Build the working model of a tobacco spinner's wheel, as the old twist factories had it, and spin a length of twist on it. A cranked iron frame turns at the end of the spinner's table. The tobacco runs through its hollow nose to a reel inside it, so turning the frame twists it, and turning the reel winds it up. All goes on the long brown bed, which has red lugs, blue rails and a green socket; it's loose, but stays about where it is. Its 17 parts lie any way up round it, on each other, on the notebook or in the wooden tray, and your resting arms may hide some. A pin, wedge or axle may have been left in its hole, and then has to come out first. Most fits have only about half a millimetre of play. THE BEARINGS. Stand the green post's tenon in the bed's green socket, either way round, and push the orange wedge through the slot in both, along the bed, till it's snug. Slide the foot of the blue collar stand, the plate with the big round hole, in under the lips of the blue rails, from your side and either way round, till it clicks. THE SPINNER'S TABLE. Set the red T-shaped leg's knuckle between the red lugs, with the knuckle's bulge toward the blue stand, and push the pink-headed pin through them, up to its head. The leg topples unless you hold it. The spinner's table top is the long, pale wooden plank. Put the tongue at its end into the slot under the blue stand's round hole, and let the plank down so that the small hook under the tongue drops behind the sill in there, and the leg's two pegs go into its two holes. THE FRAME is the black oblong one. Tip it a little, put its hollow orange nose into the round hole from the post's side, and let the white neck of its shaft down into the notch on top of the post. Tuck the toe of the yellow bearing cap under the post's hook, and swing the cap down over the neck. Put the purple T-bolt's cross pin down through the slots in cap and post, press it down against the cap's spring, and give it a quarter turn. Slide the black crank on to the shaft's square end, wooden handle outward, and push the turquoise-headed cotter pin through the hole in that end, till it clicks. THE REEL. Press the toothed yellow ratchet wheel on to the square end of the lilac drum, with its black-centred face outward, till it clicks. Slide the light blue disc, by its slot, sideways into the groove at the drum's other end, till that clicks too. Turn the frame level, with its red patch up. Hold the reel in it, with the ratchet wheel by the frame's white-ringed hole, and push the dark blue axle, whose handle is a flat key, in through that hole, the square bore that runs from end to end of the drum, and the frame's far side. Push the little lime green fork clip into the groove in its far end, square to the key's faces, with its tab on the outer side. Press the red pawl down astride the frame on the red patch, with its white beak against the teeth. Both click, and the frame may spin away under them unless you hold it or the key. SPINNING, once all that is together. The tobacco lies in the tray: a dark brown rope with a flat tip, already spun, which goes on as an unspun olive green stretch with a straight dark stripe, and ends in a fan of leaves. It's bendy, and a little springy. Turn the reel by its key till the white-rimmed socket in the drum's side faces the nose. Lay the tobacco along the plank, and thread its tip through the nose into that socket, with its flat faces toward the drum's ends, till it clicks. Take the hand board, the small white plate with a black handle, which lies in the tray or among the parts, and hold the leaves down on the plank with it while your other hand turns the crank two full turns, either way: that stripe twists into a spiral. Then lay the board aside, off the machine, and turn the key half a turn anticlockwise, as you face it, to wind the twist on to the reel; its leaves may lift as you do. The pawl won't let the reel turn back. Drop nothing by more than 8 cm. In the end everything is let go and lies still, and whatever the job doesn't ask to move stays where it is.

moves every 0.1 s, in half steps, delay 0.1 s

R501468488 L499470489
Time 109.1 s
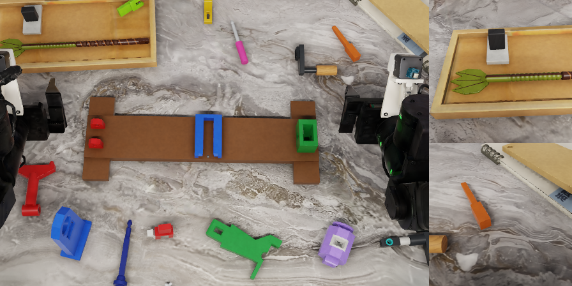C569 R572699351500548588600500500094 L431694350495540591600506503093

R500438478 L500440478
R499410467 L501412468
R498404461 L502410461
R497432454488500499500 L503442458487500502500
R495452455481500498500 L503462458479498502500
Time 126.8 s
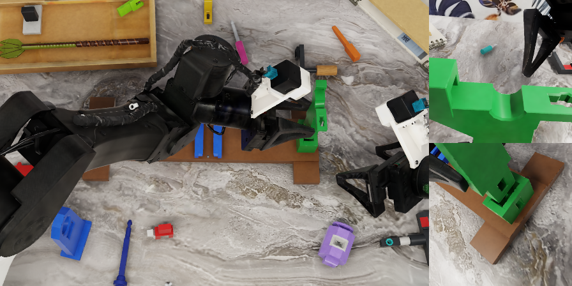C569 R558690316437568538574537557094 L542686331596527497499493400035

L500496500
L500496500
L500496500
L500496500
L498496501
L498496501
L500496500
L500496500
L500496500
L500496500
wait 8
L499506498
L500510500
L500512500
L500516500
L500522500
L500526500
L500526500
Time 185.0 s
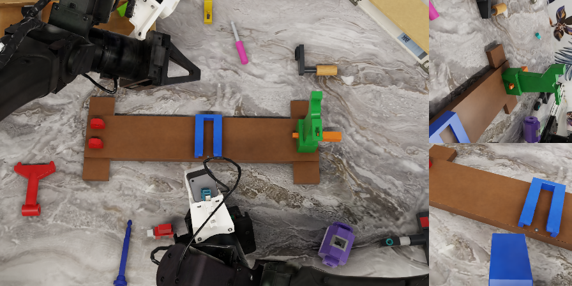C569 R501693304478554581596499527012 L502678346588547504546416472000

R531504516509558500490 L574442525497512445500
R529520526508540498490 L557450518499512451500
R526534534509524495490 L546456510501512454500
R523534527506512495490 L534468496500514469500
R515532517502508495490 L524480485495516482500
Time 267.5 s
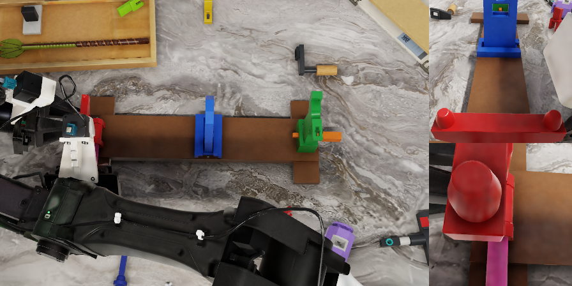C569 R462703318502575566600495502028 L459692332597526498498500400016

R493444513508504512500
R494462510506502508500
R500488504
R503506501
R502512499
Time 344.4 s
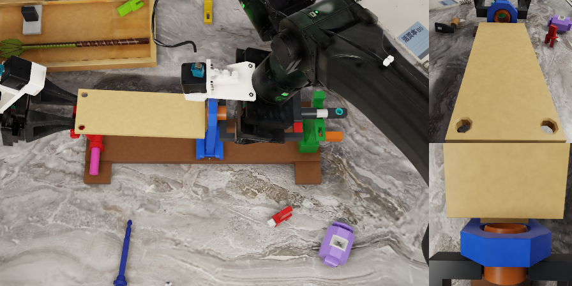C569 R514682332467594501499499600079 L458682331597526499499499400027

R499504498496500505490 L501514502
R499504498496500505490 L501514502
L501514502
L501514502
L501514502
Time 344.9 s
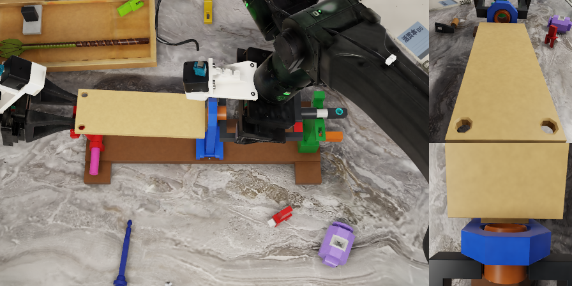C569 R514682332465594500499500600079 L458682331597526499499499400027

L501514502
L501514502
L501514502
L501514502
L501514502
L501514502
R497500499 L501514502
R496498500 L501514502
R496498502 L501514502
R495498503 L501514502
R495498503 L501514502
R495498503 L501514502
R495498503 L501514502
R495498503 L501514502
R495498503 L501514502
R495498503 L501514502
R495498503 L501514502
R496498502 L501514502
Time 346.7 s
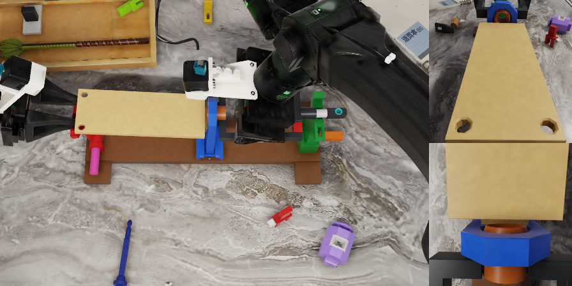C569 R514682332464593499499501600079 L458682331597526499499499400027

L501514502
L501514502
L501514502
R501500502502500504490 L501514502
R501500502501500506490 L501514502
R498502501502500508490 L501514502
R498502501501500511490 L501514502
R498504501502500513490 L501514502
R498504501501500511490 L501514502
R498504501502500508490 L501514502
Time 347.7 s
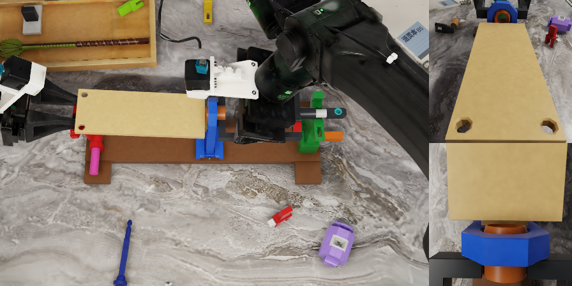C569 R514682332462592499499501600079 L458682331597526499499499400027

R500504500501500506490 L501514502
L501514502
L501514502
L501514502
L501514502
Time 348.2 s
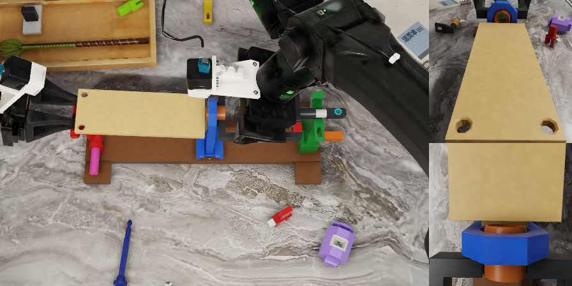C569 R514682332460592498499502600079 L458682331597526499499499400027

L501514502
R502500499503500501490 L501514502
R506498499503500496490 L501514502
R506498499 L501514502
R506498499 L501514502
R506498499 L501514502
R507498501 L501514502
R507498501 L501514502
R506498499 L501514502
R506498499 L501514502
R506498499 L501514502
R507498501 L501514502
R504498500 L501514502
R504498498 L501514502
R502496499 L501514502
R503496501 L501514502
R501496502 L501514502
R501496502 L501514502
R501498502 L501514502
L501514502
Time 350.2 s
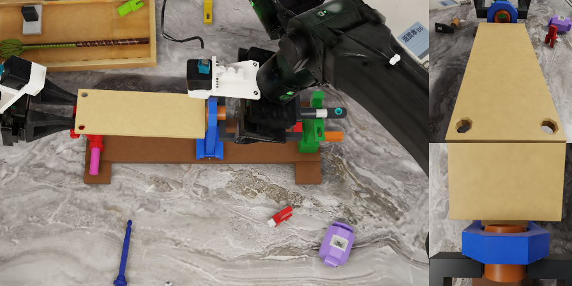C569 R514682332461592499499501600079 L458682331597526499499499400027

L501514502
R500498500500500504490 L501514502
L501514502
R500500500502500508490 L501514502
R498500501500500509490 L501514502
R496500500499500512490 L501514502
R493500499499498512490 L501514502
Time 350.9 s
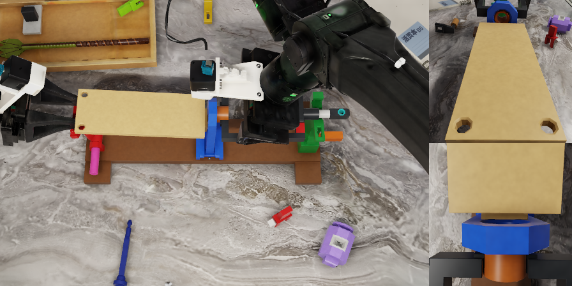C569 R515682332461592500499499600079 L458682331597526499499499400027

R492502497497498513490 L501514502
R490502498497500515490 L501514502
R490502498496500513490 L501514502
R489502497494500514490 L501514502
R489502497495500512490 L501514502
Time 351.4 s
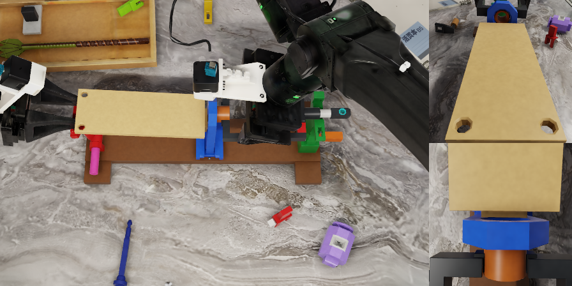C569 R515682332459591502499498600079 L458682331597526499499499400027

R489502497495500512490 L501514502
R490502498494500510490 L501514502
R490502498495500507490 L501514502
R490502498496500505490 L501514502
R492502497 L501514502
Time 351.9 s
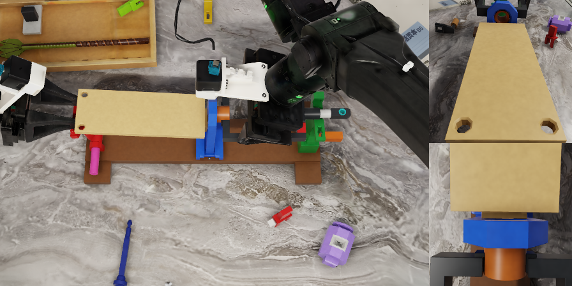C569 R515682332456590501499498600079 L458682331597526499499499400027

R492502497 L501514502
R492502497 L501514502
R492502497 L501514502
R493502499 L501514502
R495502498 L501514502
R495502498 L501514502
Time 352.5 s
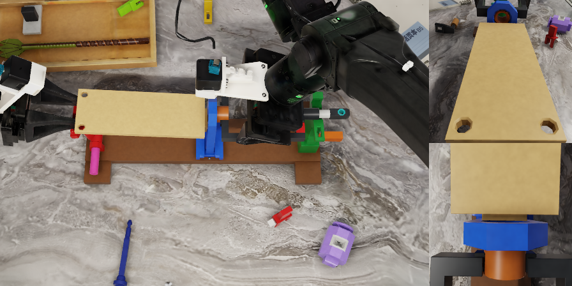C569 R515682332454589500500500600079 L458682331597526499499499400027

L501514502
L501514502
L501514502
R496500500 L501514502
R491498500 L501514502
R492498502 L501514502
R494498501 L501514502
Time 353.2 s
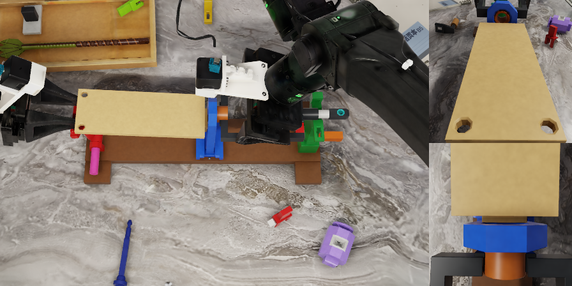C569 R514682332454589499500501600079 L458682331597526499499499400027

R496498502 L501514502
L501514502
L501514502
R496498502 L501514502
L501514502
L501514502
L501514502
L501514502
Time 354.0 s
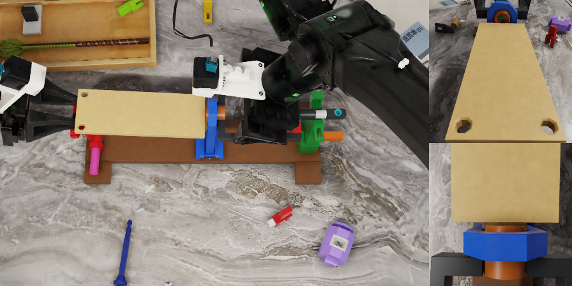C569 R514682332454589499500501600079 L458682331597526499499499400027

R501498502503498501490 L501514502
R500500500502498504490 L501514502
R500500500503498505490 L501514502
R500500500502498508490 L501514502
R500502500503498510490 L501514502
R499502498502498513490 L501514502
R499502498502498513490 L501514502
R499502498501498511490 L501514502
R499502498501498511490 L501514502
R499502498500498509490 L501514502
R499502498502498508490 L501514502
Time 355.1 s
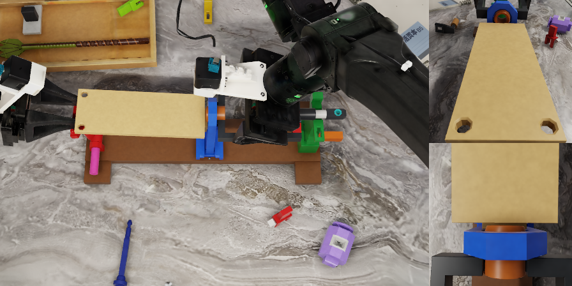C569 R514682332452588500500500600079 L458682331597526499499499400027

R499502498501498506490 L501514502
R499502498501498506490 L501514502
R499502498501498506490 L501514502
R500500500500498504516 L501514502
R500498500501500502516 L501514502
R500498500501500502515 L501514502
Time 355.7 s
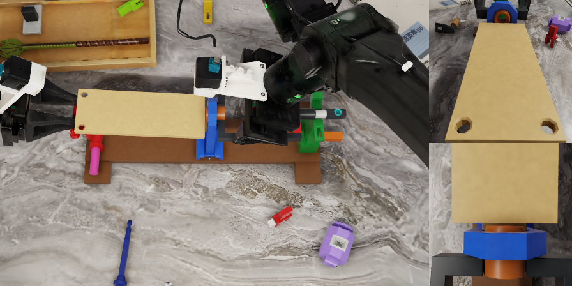C569 R513681332451587500500500600086 L458682331597526499499499400027

R507502496 L501514502
R512504494 L501514502
R513506491 L501514502
R514506493 L501514502
R514504493 L501514502
R511504495 L501514502
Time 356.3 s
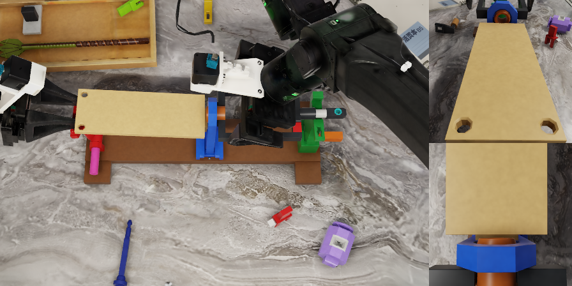C569 R512681333449586501500499600093 L458682331597526499499499400027

R509504495 L501514502
R505502497 L501514502
R504500500 L501514502
R504498503 L501514502
R504498503 L501514502
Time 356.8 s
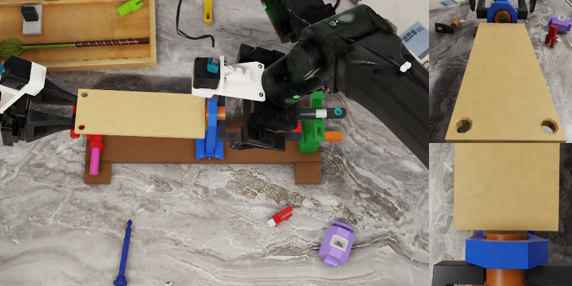C569 R513682332450587499499500600093 L458682331597526499499499400027

R504498503 L501514502
R501498502 L501514502
L501514502
L501514502
R501496502 L501514502
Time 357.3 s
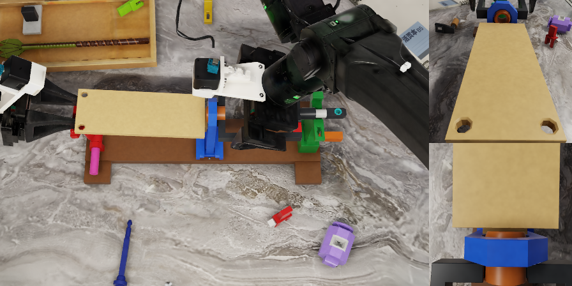C569 R513682332451587500499500600093 L458682331597526499499499400027

R501496502 L501514502
R500496500 L501514502
R498496501 L501514502
L501514502
R498496501 L501514502
R498496501 L501514502
R498496501 L501514502
L501514502
L501514502
L501514502
L501514502
L501514502
L501514502
R517472498 L501514502
R532444497 L501514502
R528440493501508506460 L501514502
R514446488503514514460 L501514502
R496470475500520522460 L501514502
R485492472496524527477 L501514502
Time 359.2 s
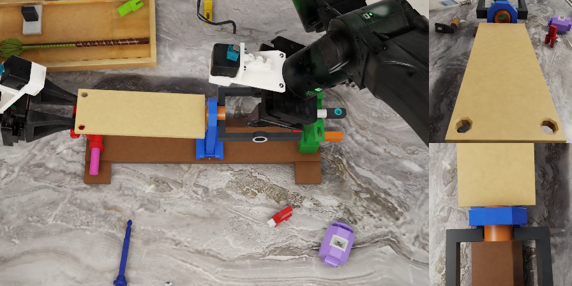C569 R518672330448585506506497600046 L458682331597526499499499400027

R476498479496528531487 L501514502
R466492486499530534500 L501514502
R461486489503530537500 L501514502
R457482491504532538500 L501514502
R459480494505532540500 L501514502
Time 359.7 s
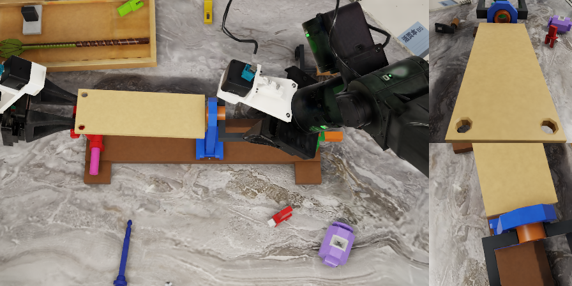C569 R517674323439578514523500597033 L458682331597526499499499400027

R460480496505532540500 L501514502
R461478498507532539500 L501514502
R462476500507532539500 L501514502
R464474500508534538500 L501514502
R469474505508536538500 L501514502
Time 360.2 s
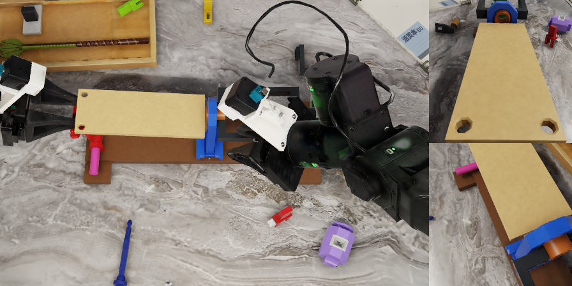C569 R512674317429565527540506592033 L458682331597526499499499400027

R469472505508538538500 L501514502
R470470507510538537500 L501514502
R472468507510540537500 L501514502
R475466508510540537500 L501514502
R478466509511542539500 L501514502
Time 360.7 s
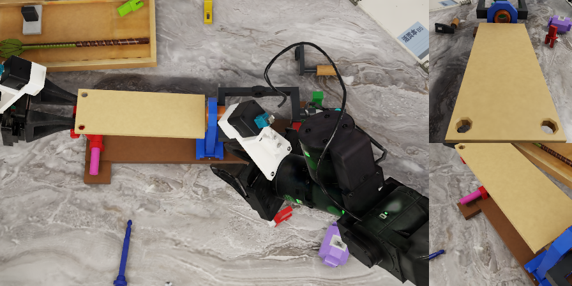C569 R507674312425551541554513583033 L458682331597526499499499400027

R478464509509542540500 L501514502
R481464507510544542500 L501514502
R482460509510544542500 L501514502
R492460515511536535500 L501514502
R493460517510534533500 L501514502
